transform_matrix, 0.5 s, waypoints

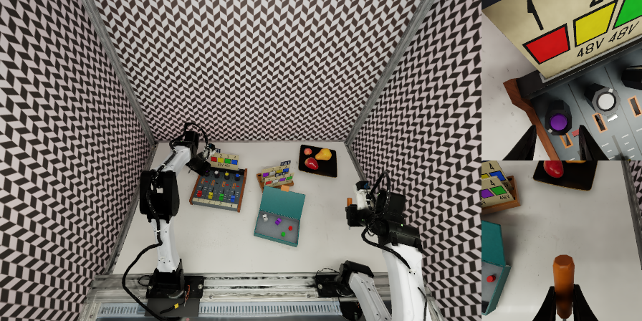R 214 -333 185, 65 0 -76, 0 -100 0, 15. L 473 242 85, 29 -21 -93, -59 -81 0, 41. Camera -123 71 879, 64 0 -77, -1 -100 0
right matrix: 0.757 0.001 0.654 0.214 0.002 -1.000 -0.001 -0.333 0.654 0.002 -0.757 0.185; gripper: 0.015
left matrix: 0.755 -0.588 0.289 0.473 -0.550 -0.809 -0.210 0.242 0.357 -0.001 -0.934 0.085; gripper: 0.041

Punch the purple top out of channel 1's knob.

right matrix: 0.757 -0.001 0.654 0.214 0.001 -1.000 -0.003 -0.334 0.654 0.003 -0.757 0.185; gripper: 0.000
left matrix: 0.764 -0.582 0.278 0.478 -0.546 -0.813 -0.202 0.238 0.343 0.003 -0.939 0.065; gripper: 0.042
